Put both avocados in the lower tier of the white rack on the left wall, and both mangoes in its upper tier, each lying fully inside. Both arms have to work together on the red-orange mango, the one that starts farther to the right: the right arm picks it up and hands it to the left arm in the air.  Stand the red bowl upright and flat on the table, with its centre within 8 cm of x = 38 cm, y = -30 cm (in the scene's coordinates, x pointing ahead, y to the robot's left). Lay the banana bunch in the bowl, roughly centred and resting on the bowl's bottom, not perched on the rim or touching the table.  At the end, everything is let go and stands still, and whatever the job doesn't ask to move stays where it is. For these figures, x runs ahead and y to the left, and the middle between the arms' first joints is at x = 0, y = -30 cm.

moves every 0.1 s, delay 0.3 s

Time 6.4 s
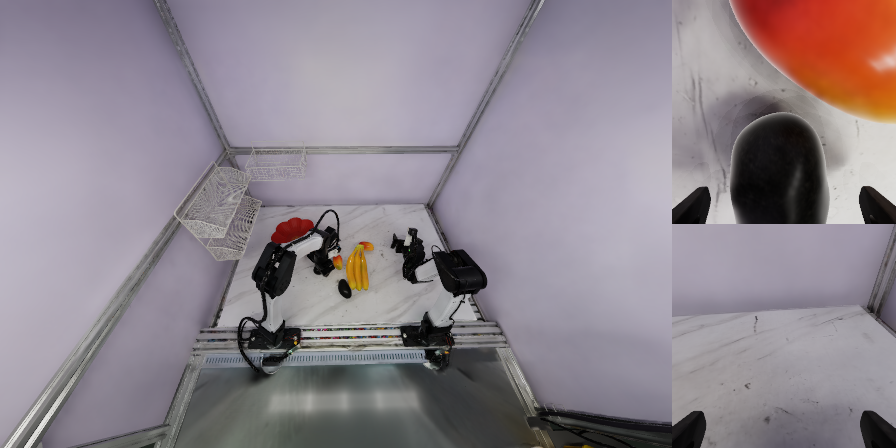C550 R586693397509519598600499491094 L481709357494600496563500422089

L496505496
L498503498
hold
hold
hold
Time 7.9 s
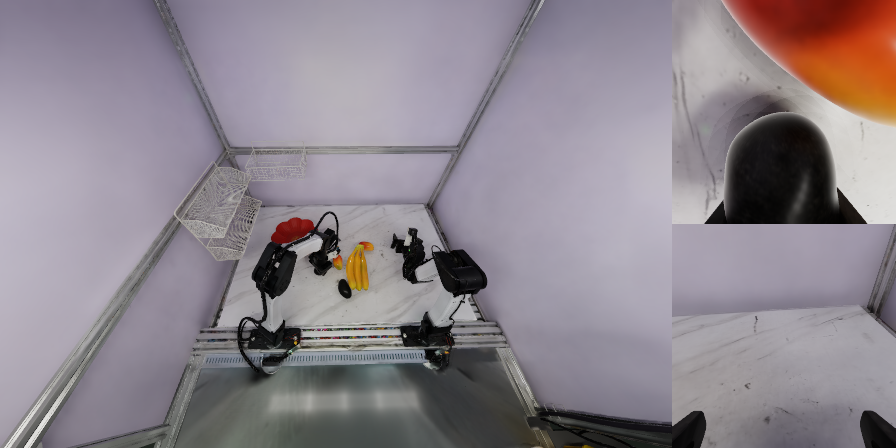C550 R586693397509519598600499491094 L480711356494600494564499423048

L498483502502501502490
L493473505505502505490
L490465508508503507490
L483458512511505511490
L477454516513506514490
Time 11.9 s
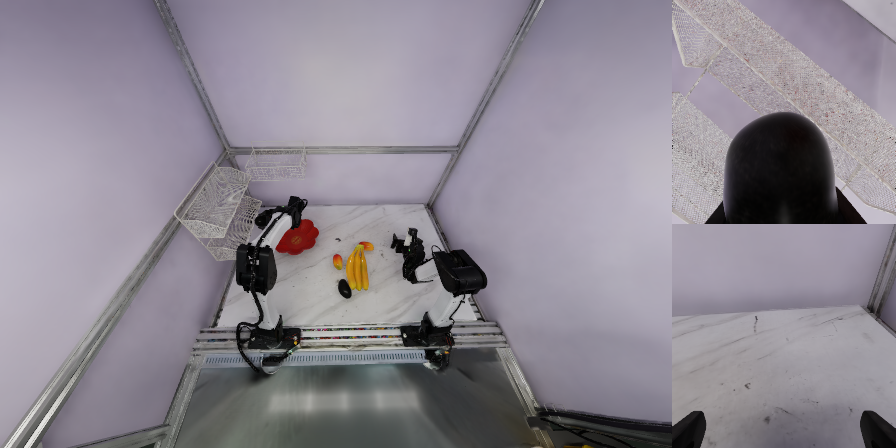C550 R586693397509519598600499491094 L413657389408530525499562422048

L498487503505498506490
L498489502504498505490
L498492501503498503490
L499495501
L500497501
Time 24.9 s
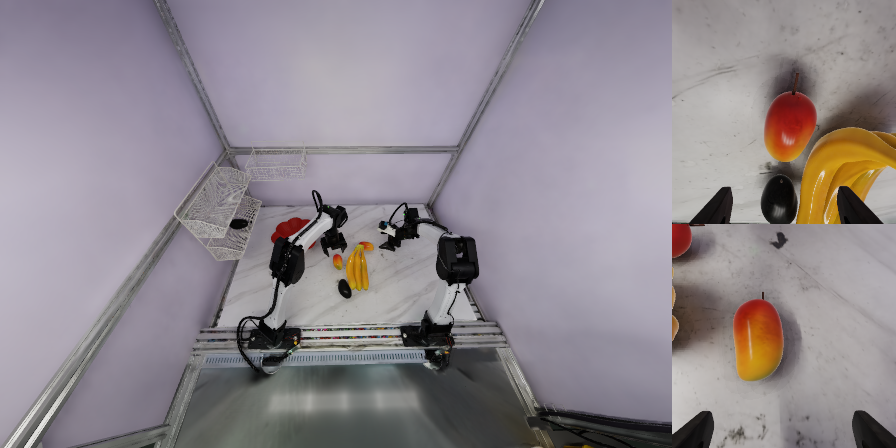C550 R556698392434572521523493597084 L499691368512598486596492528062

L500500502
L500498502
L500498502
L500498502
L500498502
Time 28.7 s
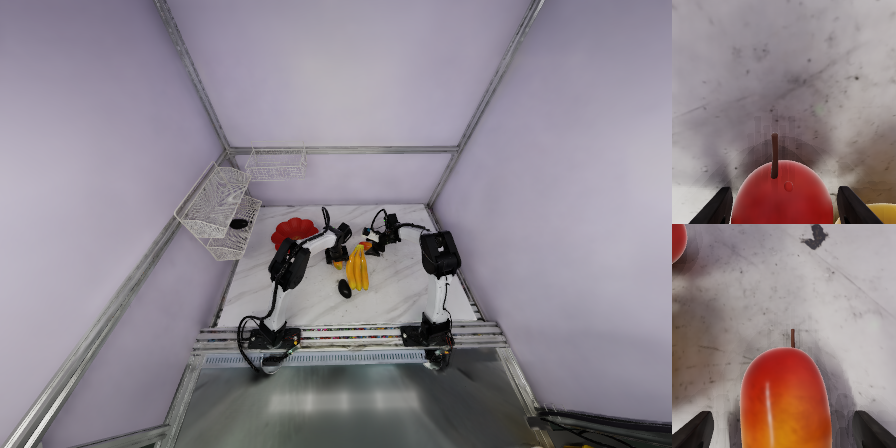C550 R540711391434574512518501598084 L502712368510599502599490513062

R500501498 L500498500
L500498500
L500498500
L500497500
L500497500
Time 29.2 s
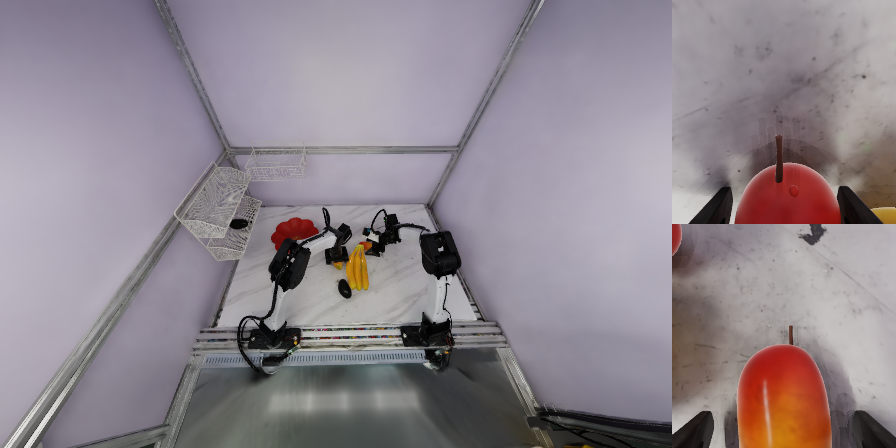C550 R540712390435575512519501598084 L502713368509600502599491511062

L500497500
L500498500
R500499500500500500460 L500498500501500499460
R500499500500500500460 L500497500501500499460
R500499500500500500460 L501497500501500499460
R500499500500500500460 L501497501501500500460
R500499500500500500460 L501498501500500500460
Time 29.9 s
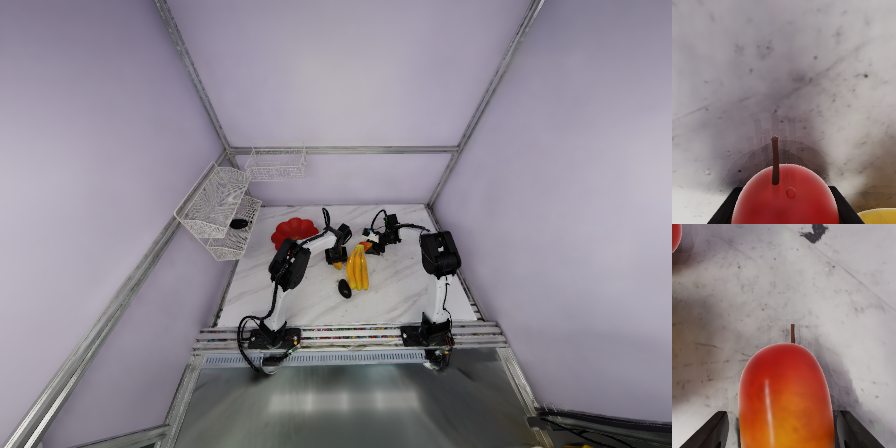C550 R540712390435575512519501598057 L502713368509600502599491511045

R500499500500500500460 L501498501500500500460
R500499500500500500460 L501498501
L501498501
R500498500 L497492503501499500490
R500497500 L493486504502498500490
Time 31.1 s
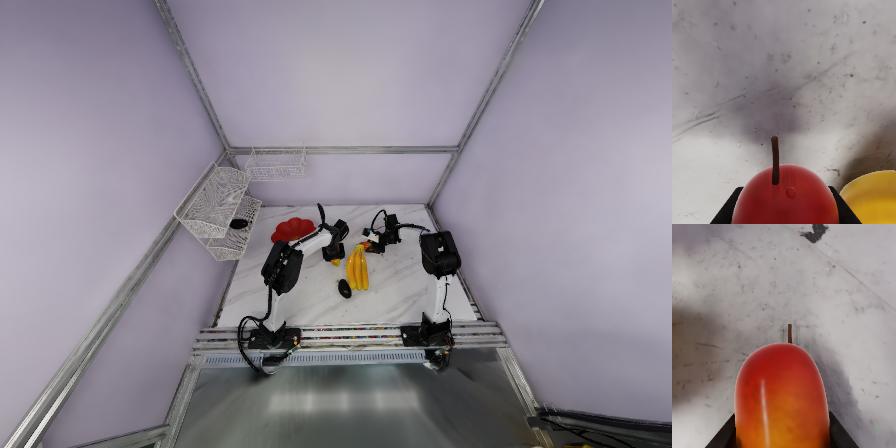C550 R540712390435575512519501598045 L496702369509599509598489515044

R501485500503500502490 L469465514508493502490
R500483500503499502490 L468466515508493503490
R500482500503499503490 L468467515509493503490
R501481501504499503490 L467467515509493503490
R500480501504499503490 L467467515509493503490
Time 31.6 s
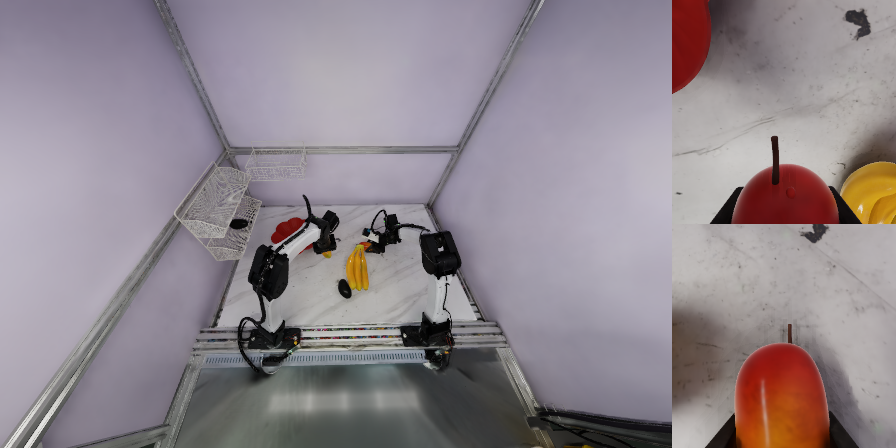C550 R540712390435575512519501598045 L487690373507598518597489522044

R499479501504499504490 L467466516510492503490
R499480501504499504490 L467466516510492503490
R498479501504499504490 L467467516511492503490
R498478501504499504490 L466466516511492503490
R498477501505498505490 L466466515511492503490
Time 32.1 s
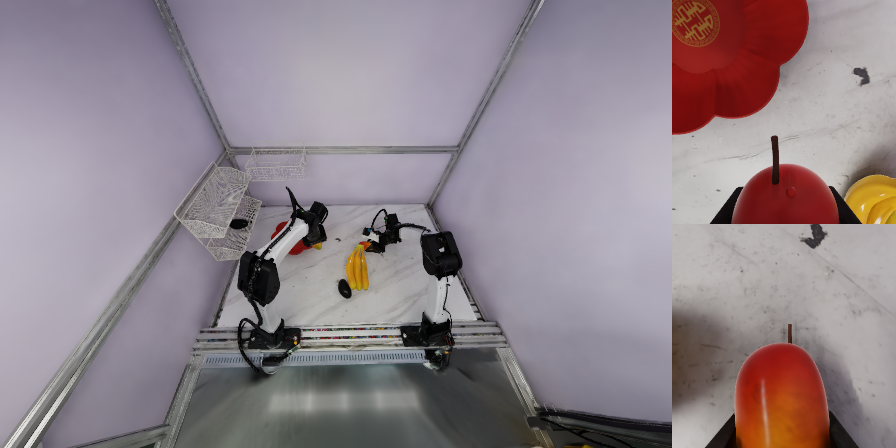C550 R540711390435575512519500598045 L475678377503596529595488530044

R497476501505498505490 L466465515511493503490
R496476501505498506490 L466465515512492503490
R496476502506498506490 L466465515512492503490
R496475502506498506490 L466464515512492504490
R496475503506498506490 L466464516512492504490
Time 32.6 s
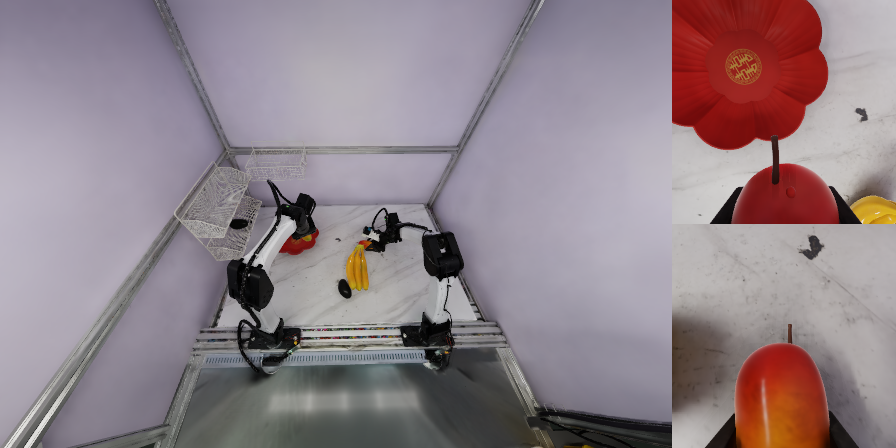C550 R539708390434574513519499598045 L463666381497592540592486538044

R495475503507498506490 L465464515512492504490
R494475504507498506490 L465464515512492503490
R494475504507498506490 L464463515513492503490
R494475505508498506490 L465462515513492503490
R494475505508498506490 L465462515514492503490
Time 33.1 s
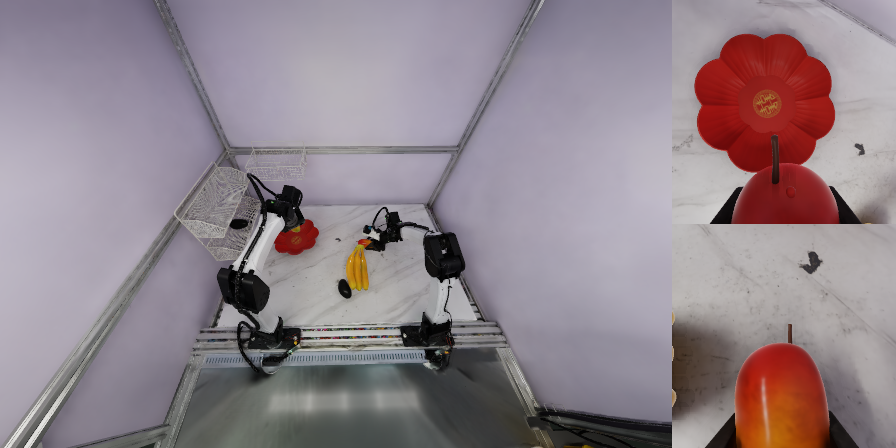C550 R539705390432572514518498598045 L451655385490586550588484545044

R493474505508498506490 L466461517515492503490
R493474505508497506490 L465461517515492503490
R492474504507497507490 L465459519516492503490
R491475504507497506490 L467459520517493503490
R491474505508497506490 L470464520515493503490
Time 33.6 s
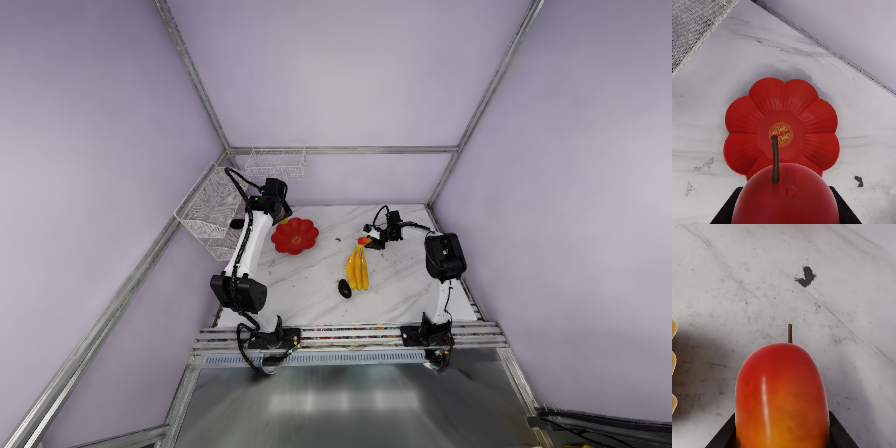C550 R538703391430569516517495598045 L438644388483580558583480552044

R491474505508497506490 L475469519514495503490
R492474505508498506490 L482475517511496502490
R493475505508498505490 L484480517510497502490
R493475505508498505490 L485481517509497502490
R493477504507498505490 L485483517509497502490
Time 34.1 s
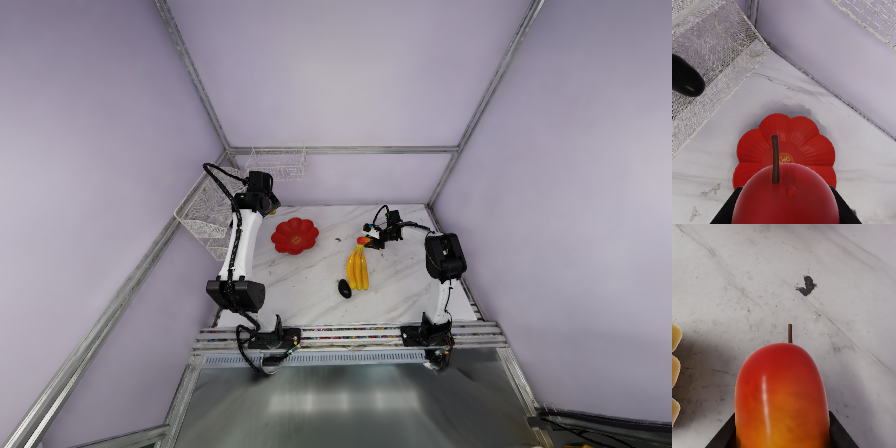C550 R536701391428567516516494599045 L428633390476572566579475556044

R493478504506498505490 L486483518509497502490
R494478503506498505490 L487486518508497502490
R494478503506498505490 L487486518508497502490
R494477504506498505490 L486486518508497502490
R494477504506498505490 L486488519508497502490
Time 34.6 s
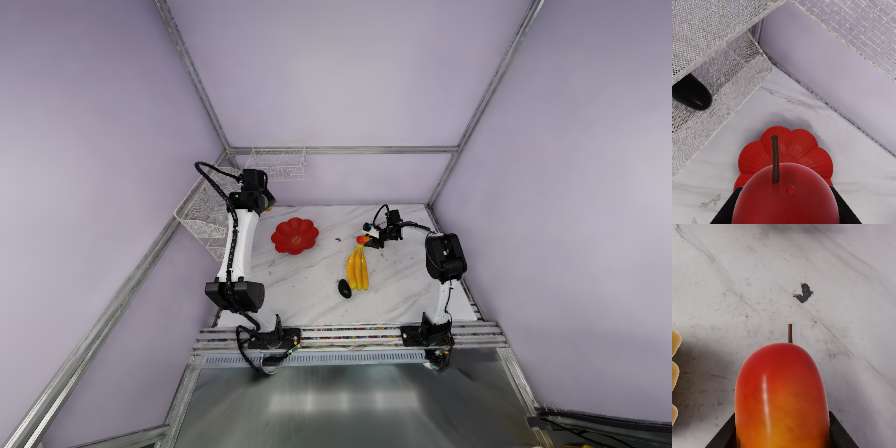C550 R536700392427566517516492598045 L424629391474568568578473557044

R495480504506499504490 L488490518507498502490
R495483503505499503490 L491492518506499502490
R496485503504499503490 L493493517505499502490
R497486502504499503490 L494493517505499501490
R498488503503499502490 L494494517505499501490
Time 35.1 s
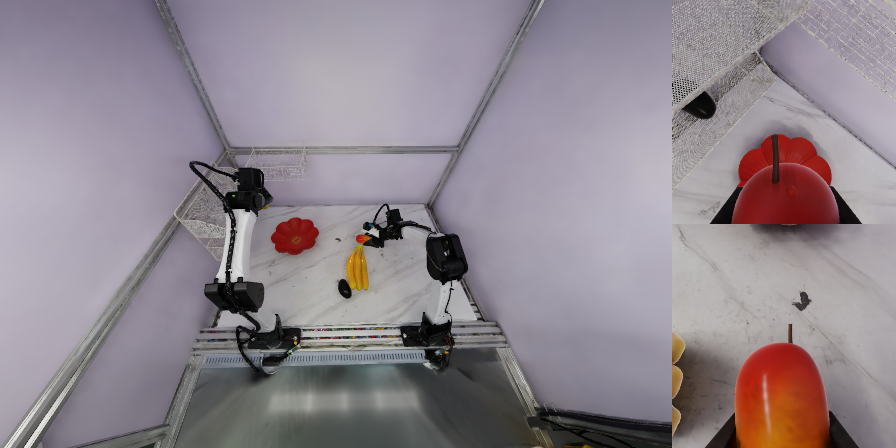C550 R535698392426565518515490598045 L422627391472566570577472558044

R498491503503500502490 L494495516505499501490
R499495502 L495496514504499501490
R500498502 L496495510504499501490
L498495505503500501490
L499495502
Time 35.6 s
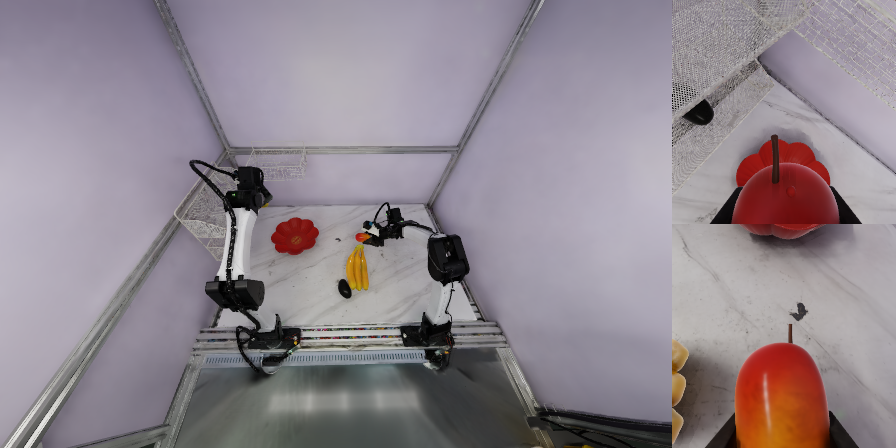C550 R534695393424562519514488598045 L421627394471564571577471557044

R500502499 L499497500
R501502499
R501502499
R501502499
R501502499
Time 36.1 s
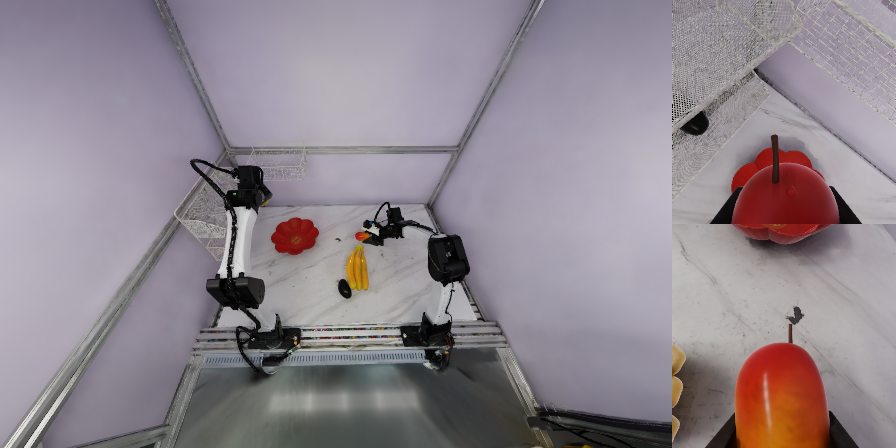C550 R534694393424561520515487598045 L420626396471562573577470557044

R501502499
R501502499
R500502499
R501502499
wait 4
R494495501502498501490 L492494500502498500490
R487489502504497503490 L484488502504495500490
R477481504508495506490 L474481505508493500490
R469473505512493509490 L469478508509491499490
R465467506514492511490 L465482512510490499490
R464463507515491512490 L463482515510490499490
R464462507515491512490 L461487516510489498490
R464460507516491513490 L460487517511489498490
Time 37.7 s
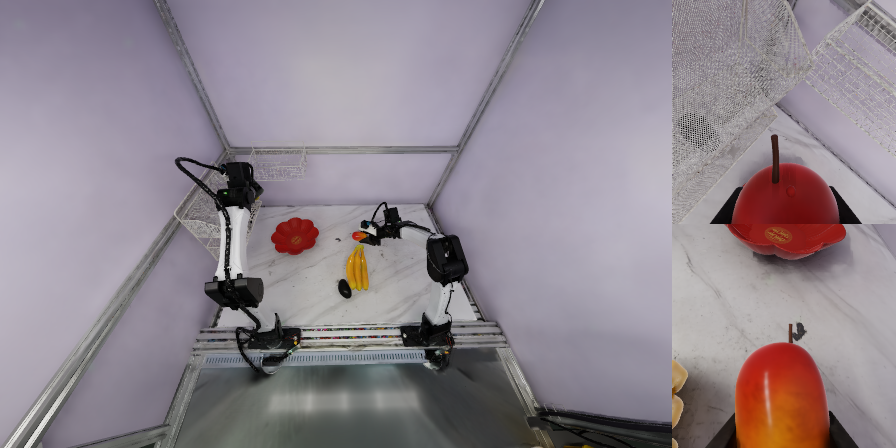C550 R528692393420557519511482598045 L411618396464556575573466560044

R463459507517492513490 L461494516510489497490
R463460506517492513490 L463499516508489497490
R462460505517492513490 L469504516506491497490
R462459505517492513490 L474508516505492496490
R463460506517492513490 L480514514503493496490
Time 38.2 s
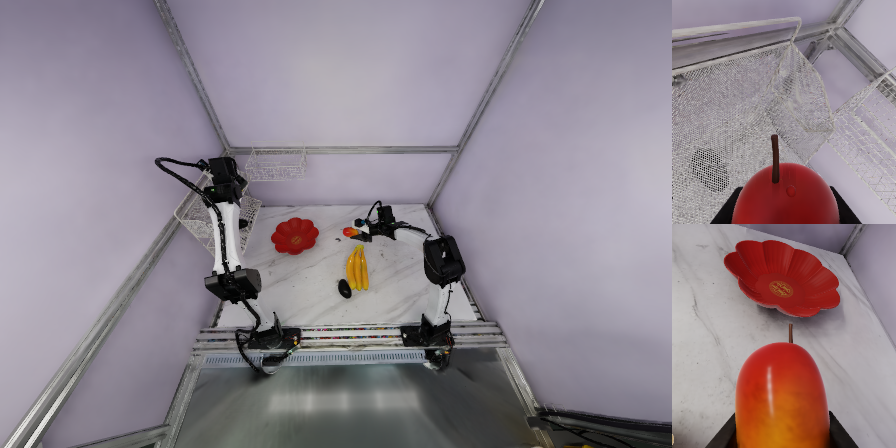C550 R515682393412544518504469595045 L395613399454548574563459566044

R463463506516492512490 L483517513502493495490
R465469506515493511490 L487521513501494495490
R468477506513494510490 L489524513500494494490
R473484506510495508490 L490524512500495495490
R478488507509497507490 L492527511499495495490
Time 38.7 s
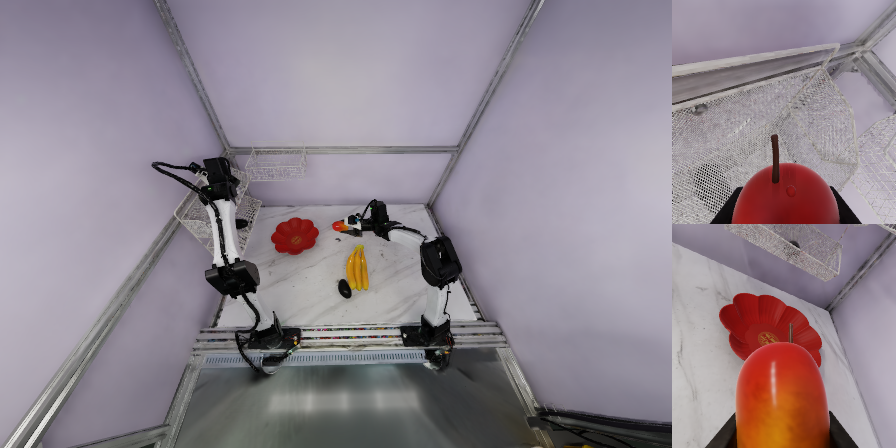C550 R502668392405527514500452588045 L386617402448548571555456571044

R482489507508498506490 L492527510498496495490
R484491507507498506490 L493528510498496495490
R485493507505499505490 L494527510497497495490
R486494508505499504490 L495527509497497495490
R487495508504499503490 L496525508497497496490
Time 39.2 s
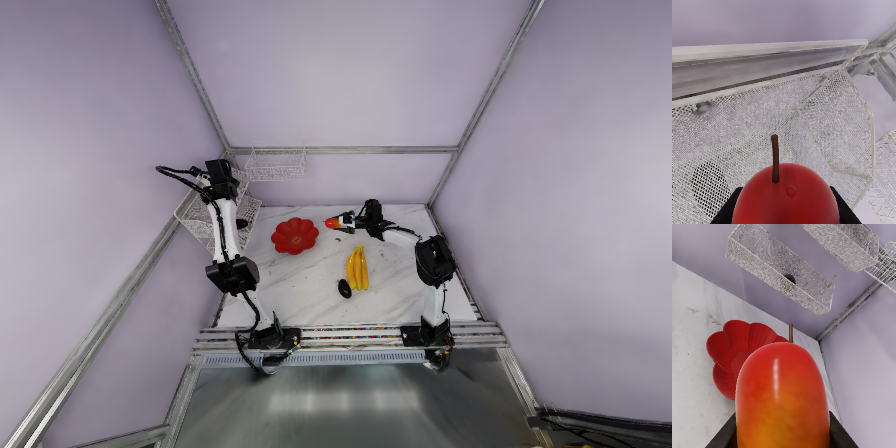C550 R494662391402518510498443582045 L383621404447550568550454573044

R487495508505499503490 L496524507497497496490
R488497507504500503490 L496525507497497496490
R490500507503500503490 L496524507497498496490
R491502508 L497523506497498497490
R493504509 L497521505497499497490
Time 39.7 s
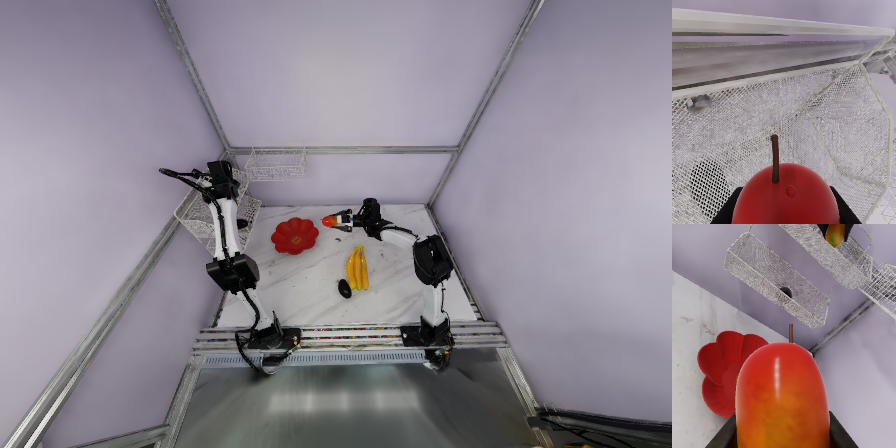C550 R491659391401513508499439579045 L382625405447552566547453575044

R494504509 L498519505498499497490
R494503509 L498517505498499497490
R494503508 L498517505498499497490
R495503507 L499514505
R497503505 L499511504
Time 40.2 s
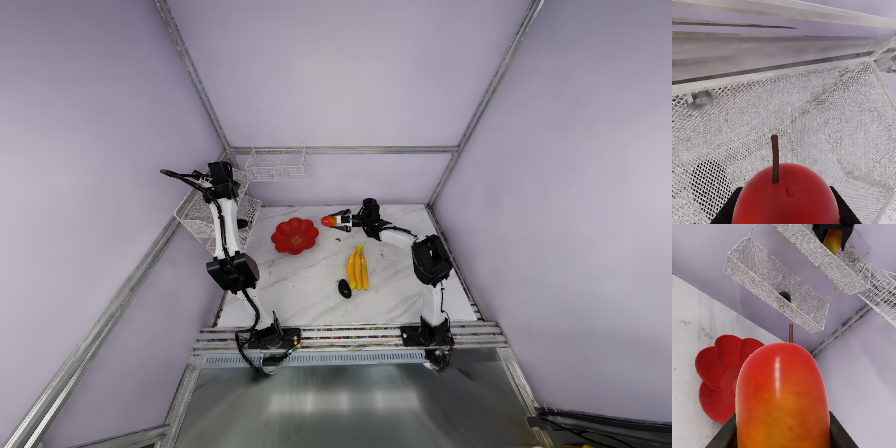C550 R490658391401511507499438579045 L382627406447554565546454576044

R498500504 L500506503
R500498503
R500499502 L500498500
L500498500
hold
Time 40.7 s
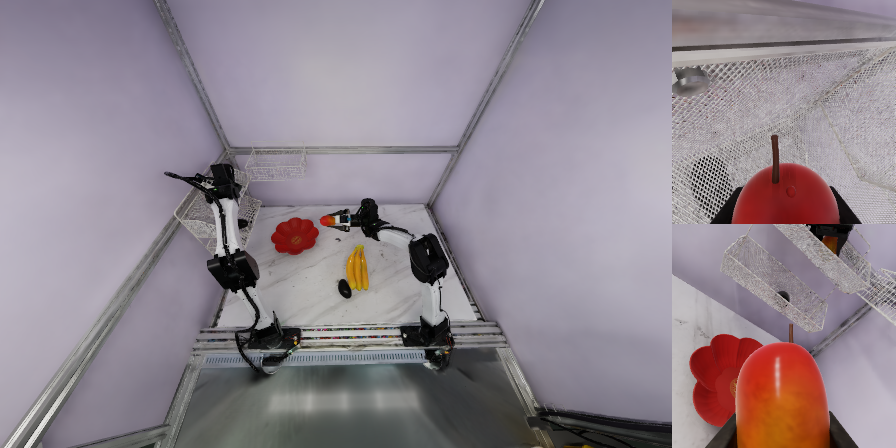C550 R489659392401511508499438578045 L381631407447556563544454577044

hold
hold
hold
hold
hold
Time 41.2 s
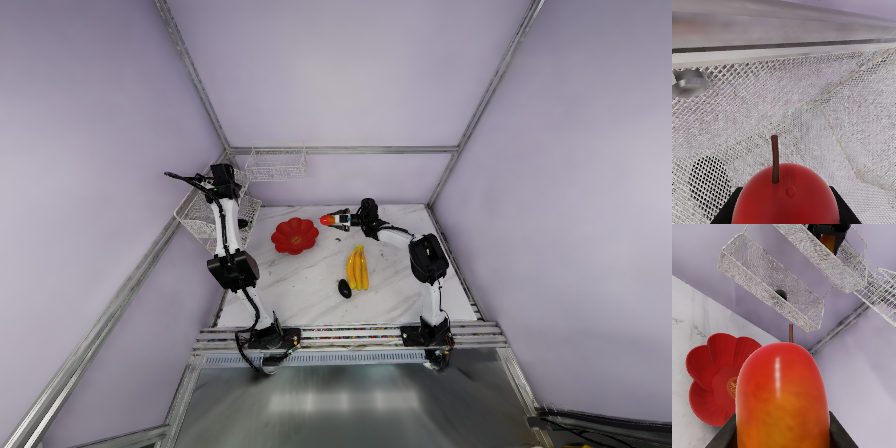C550 R489659393401511509500437578045 L381631407447556564544454577044

hold
L501499500500501500515
L501499500500501500515
L501498500500501501514
L501498500
L504492497500503501500
L508486493500506502500
L513478489501511503500
L517470484501514504500
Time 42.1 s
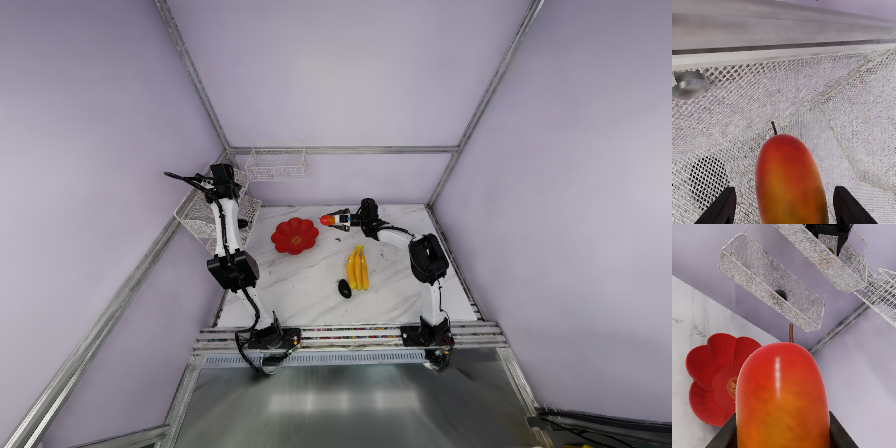C550 R489659393401511509500437578045 L381631407447556564544454577057

L525462478501518504500
L533460475501522505500
L541464475500525505500
L545468477500527505500
L549478479498529504500
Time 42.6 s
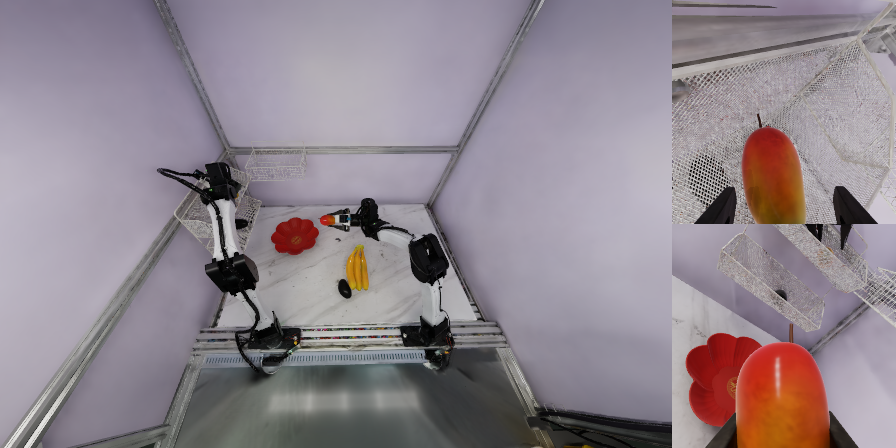C550 R489659393401511509500437578045 L385626405455555571555455570057

L551487481496530503500
L554496484495529501500
L555501485494529500500
L556503484494528500500
L558505483494528499500
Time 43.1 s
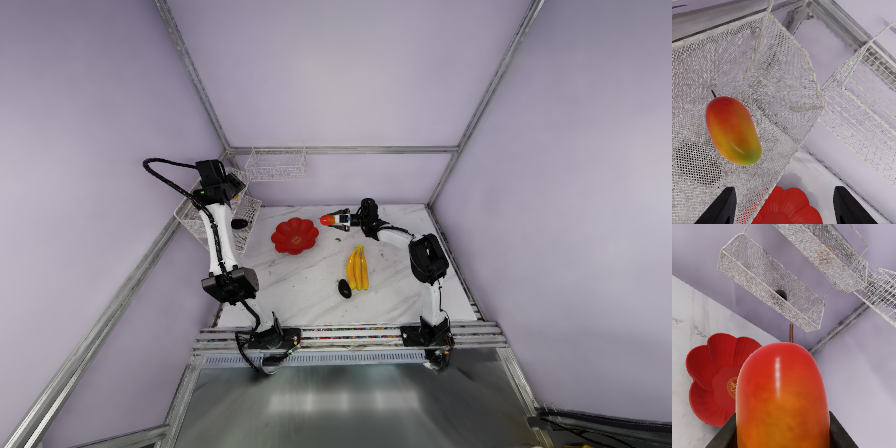C550 R489659393401511509500437578045 L398616399476553581576458550057

L558507483494528499500
L556509482493527498500
L555513482493527498500
L554516482492526497500
L553517482492526497500
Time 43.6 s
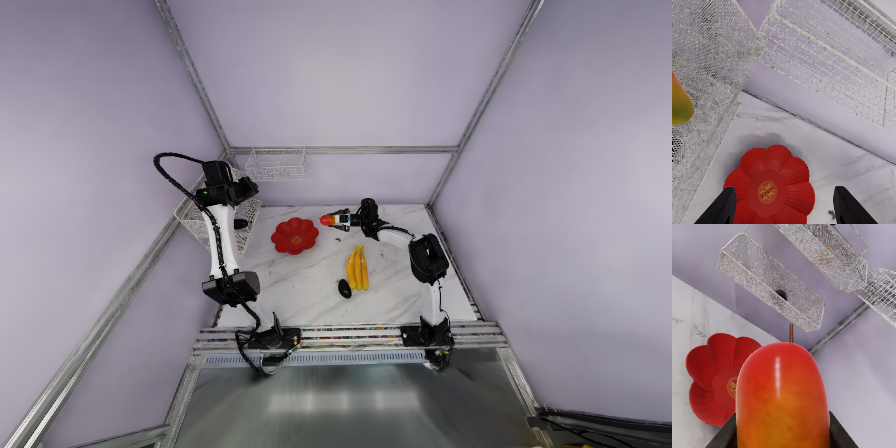C550 R489659393401511509500437578045 L416618396503559581587459527057

L553517482492526496500
L552519482492527496500
L552522483491527495500
L551526484490527495500
L550529486489527495500
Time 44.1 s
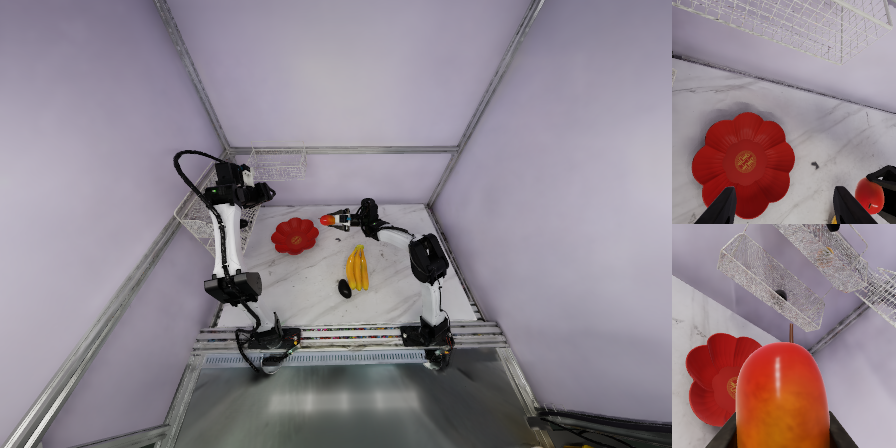C550 R489659393401511509500437578045 L435623392529564571591458500057

L550530486489526495500
L549528485490526494500
L549526484491525494500
L548526483491525494500
L545526485490523494500
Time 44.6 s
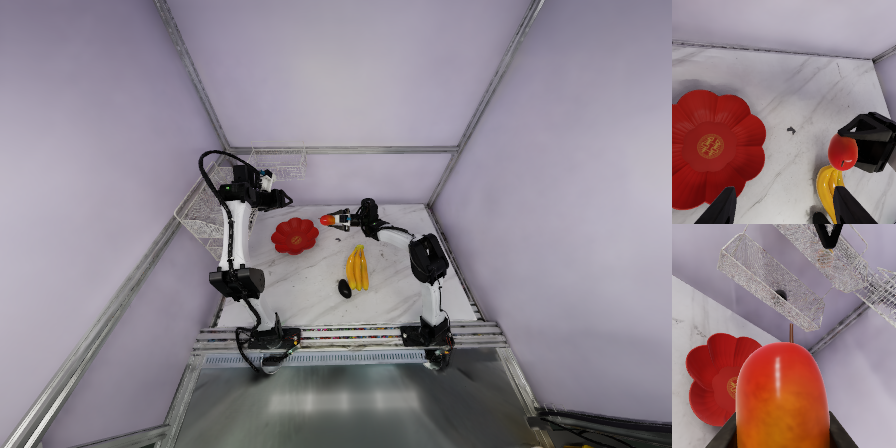C550 R489659393401511509500437578045 L450630390549568555587455479057

L540525486490520494500
L534521487491517495500
L524512488494512495500
L521509488495510496500
L518508489495509496500
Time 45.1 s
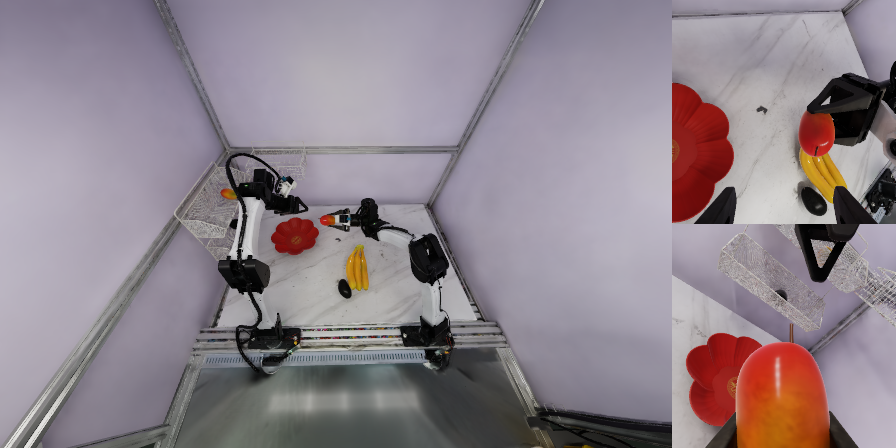C550 R489659393401511509500438578045 L465639388563569536577450461057

L519511490494509496500
L518512490493508496500
L517512490492507496500
L516510490493507496500
L516510490493507496500
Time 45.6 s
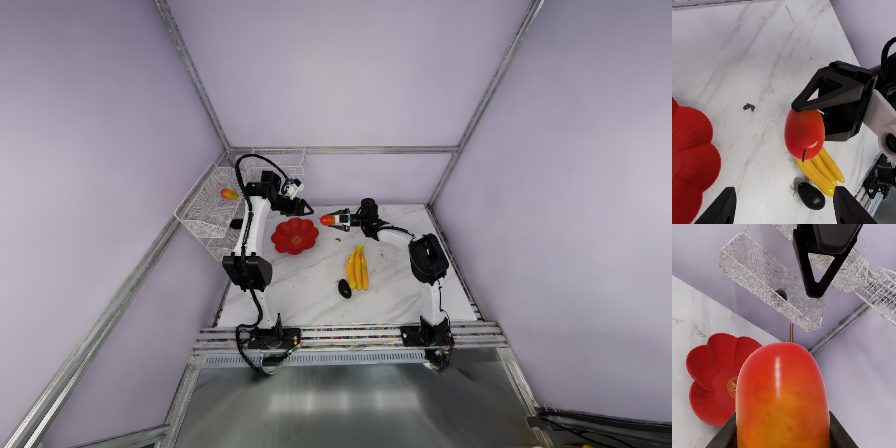C550 R489659393401511509500438578045 L470641388567568530572449454057

L516510490493507496500
L513508489493506496500
L511505489493504497500
L509504489494503497500
L508503490494503497500
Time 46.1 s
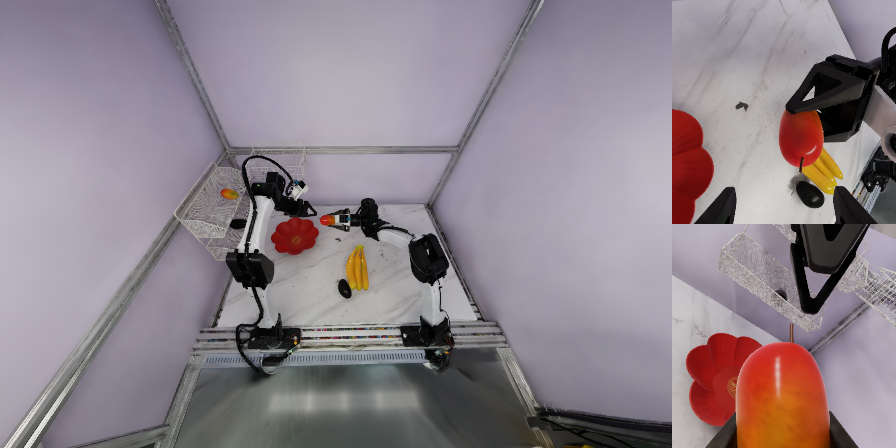C550 R489659393401511509500438578045 L473644388569568525569447451057

L508503490494503497500
L508503490494503497500
L507503491495503497500
L505502494496502498500
L502501497
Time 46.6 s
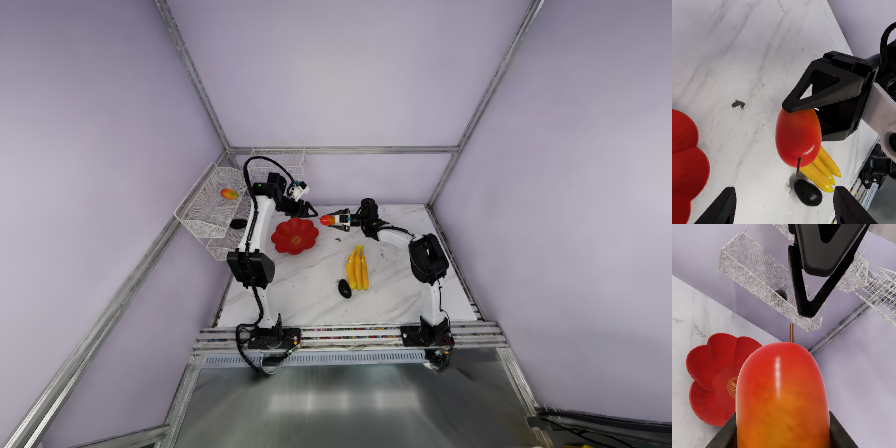C550 R489659393401511509500438578045 L474644387570567523568446451057

hold
hold
L500497500
L500496501
L500496501
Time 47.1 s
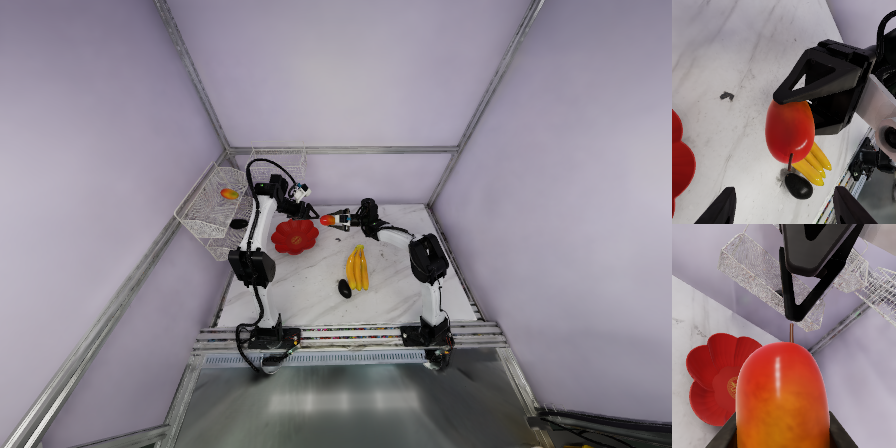C550 R489659393401511509500438578045 L475646385572567518566442453057

L500497501
hold
hold
hold
L505500504502498500523
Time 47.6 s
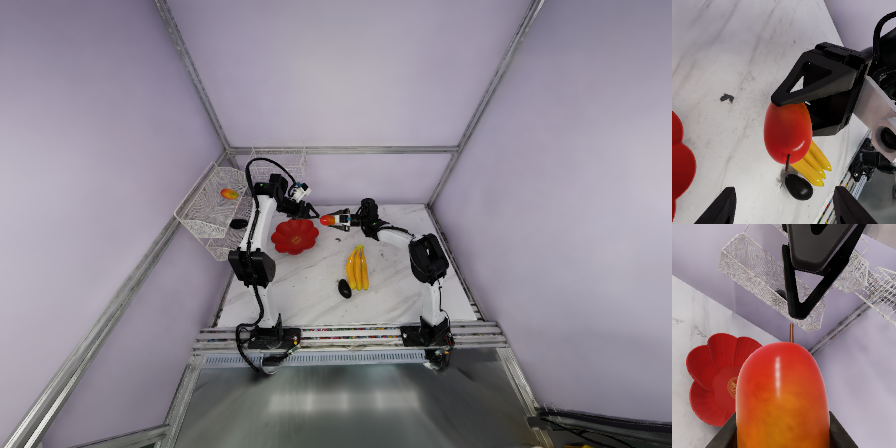C550 R489659393401511509500438578045 L476645386572567518566442452057

L510500507503497499523
L516507510503497500513
L519512511503496500500
L519512510504496501500
L515510509504496502500
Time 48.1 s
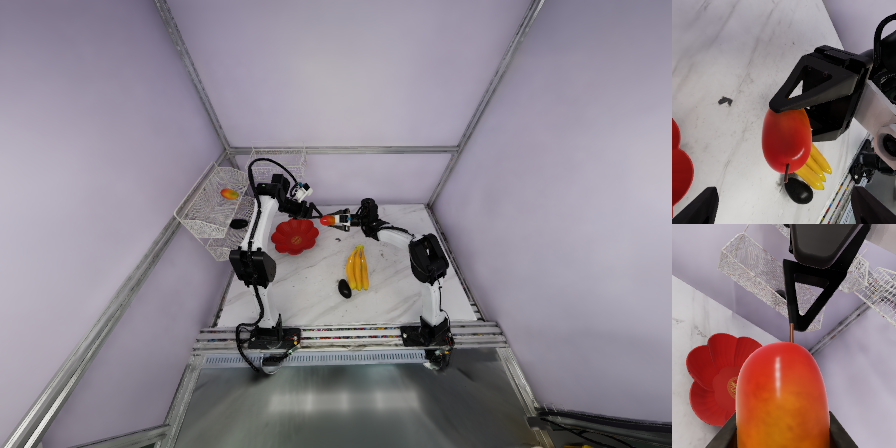C550 R489659393401511509500438578045 L478646387573566518565442452079

L511506508504497502500
L504500507504496502500
L502501504503497502500
L502504503502497502500
L503505501501497502500
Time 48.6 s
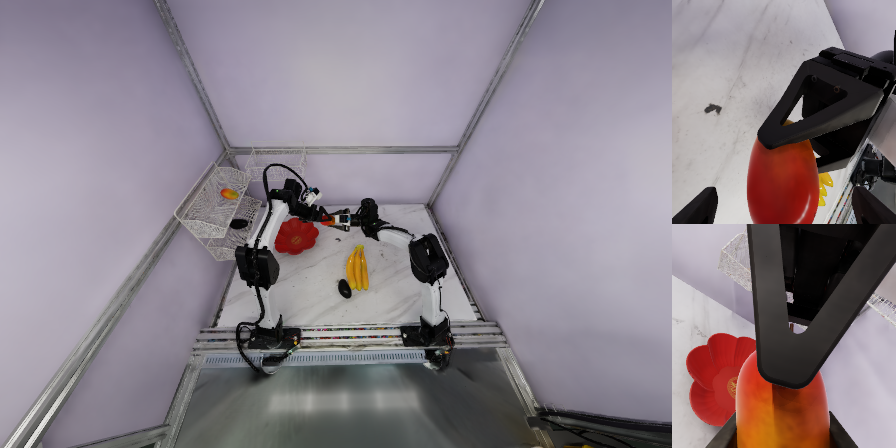C550 R489659393401511509500438578045 L487653388574566517564441451080

L503505501501497502500
L503504501502497502500
L502503502502497502500
L502503501502497503500
L500499502503497502500
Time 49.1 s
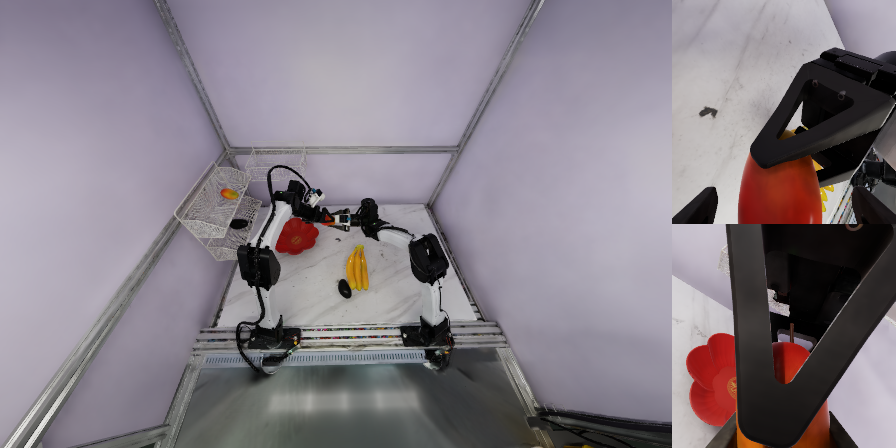C550 R489659393401511509500438578045 L490655389574566516564440451080

L498499501502497502500
L495498502502497502500
L495497501502497502500
L495497501502497502500
L495497501502497502500
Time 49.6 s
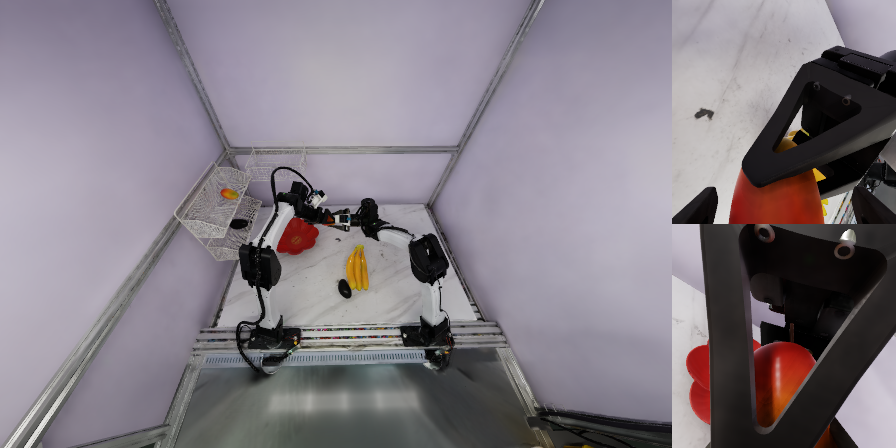C550 R489659393401511509500438578045 L492657389574566516564440451080

L495497501502497502500
L496497500502498502500
L498497500
hold
hold
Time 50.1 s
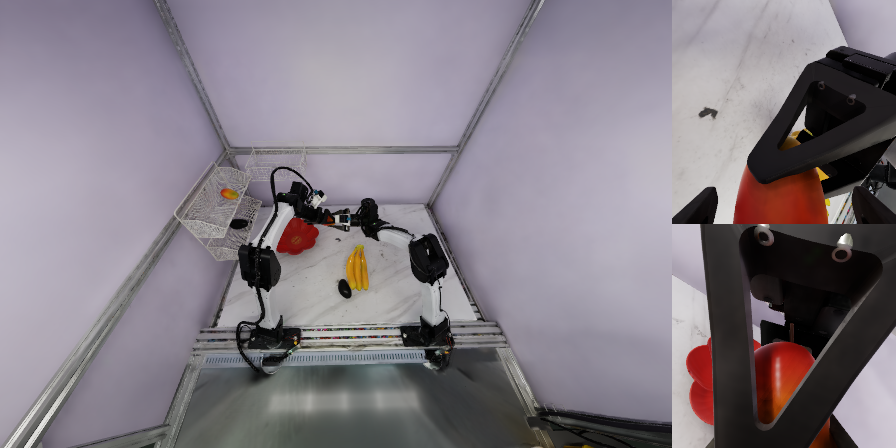C550 R489659393401511509500438578045 L491657389572567517565442452080

hold
hold
L500501500500500499460
L500500500500500499460
L500500500500500499460
